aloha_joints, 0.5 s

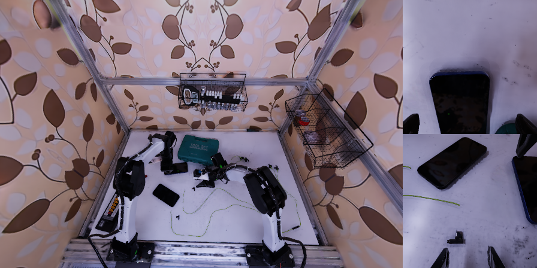R joints 30 120 69 -12 -48 -59, 318 21 45, -11 80 -59, 99 16 4, 34. L joints -15 129 105 -66 -3 -113, 425 201 54, 3 5 -100, 99 14 4, 93. Camera -58 -25 896, 65 3 -76, 3 -100 -2
[-0.255, 2.245, 1.837, -1.159, -0.048, -1.979, 1.00, 0.519, 2.093, 1.200, -0.205, -0.836, -1.023, 0.36]

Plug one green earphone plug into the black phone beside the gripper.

[-0.248, 2.265, 1.860, -1.213, -0.046, -1.992, 1.00, 0.525, 2.114, 1.223, -0.240, -0.876, -1.033, 0.36]
